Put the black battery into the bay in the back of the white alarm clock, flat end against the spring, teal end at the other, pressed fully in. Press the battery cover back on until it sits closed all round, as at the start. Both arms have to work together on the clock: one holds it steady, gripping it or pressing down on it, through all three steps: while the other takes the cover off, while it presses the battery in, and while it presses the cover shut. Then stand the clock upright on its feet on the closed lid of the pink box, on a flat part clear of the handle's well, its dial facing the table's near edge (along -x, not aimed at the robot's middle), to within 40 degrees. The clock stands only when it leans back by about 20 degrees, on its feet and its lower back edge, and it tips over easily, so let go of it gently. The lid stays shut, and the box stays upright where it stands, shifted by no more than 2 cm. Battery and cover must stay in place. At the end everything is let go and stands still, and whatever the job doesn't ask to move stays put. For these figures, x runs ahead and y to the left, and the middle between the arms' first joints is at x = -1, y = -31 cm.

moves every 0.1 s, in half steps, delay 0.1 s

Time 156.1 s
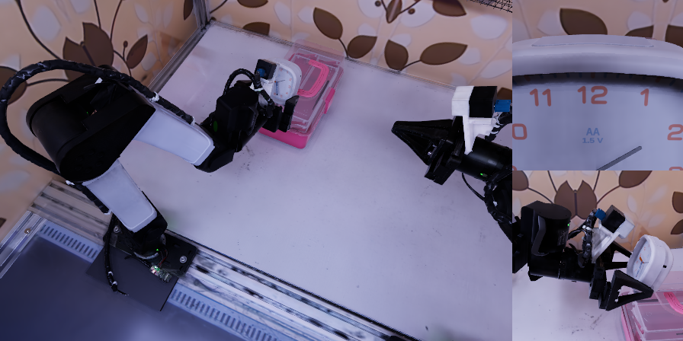C559 R562607333415504553553503585000 L520641387551522583585498448093

L499496502
L501482503
L502482504
L502482501
L502482501
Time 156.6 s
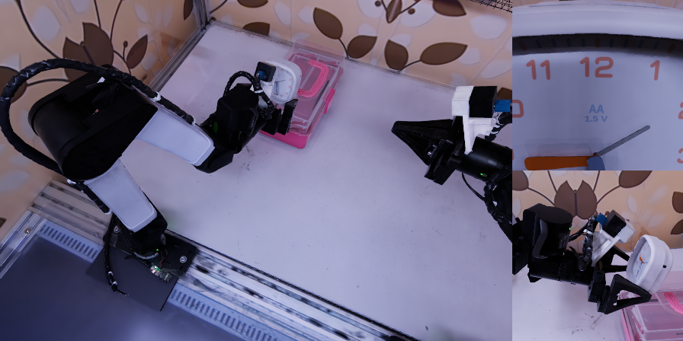C559 R562607333415504553553503585000 L519642387551524583585497448093

L502484501
L502484501
L503484502
L502484501
L502484501
L502484501
L503486502
L503486502
L503488502
L503488502
L503490502
L503490502
L503490502
L502492501
